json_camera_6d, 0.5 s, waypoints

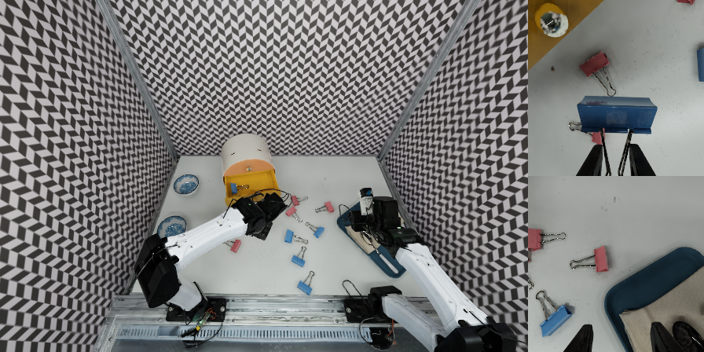R 350 146 813, -6 -10 99, 100 -8 5, 46. L -32 186 785, -5 29 96, 90 44 -8, 20. Camera 880, -1 -63 -78
{"right": {"position": [0.350, 0.146, 0.813], "rotation": [-0.074, -0.992, -0.106, 0.995, -0.080, 0.053], "gripper": 0.046}, "left": {"position": [-0.032, 0.186, 0.785], "rotation": [0.441, -0.853, 0.280, 0.896, 0.437, -0.079], "gripper": 0.020}}

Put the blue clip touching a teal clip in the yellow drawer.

{"right": {"position": [0.350, 0.146, 0.813], "rotation": [-0.073, -0.991, -0.107, 0.995, -0.079, 0.053], "gripper": 0.046}, "left": {"position": [-0.026, 0.056, 0.795], "rotation": [0.922, -0.370, 0.117, 0.387, 0.897, -0.213], "gripper": 0.005}}
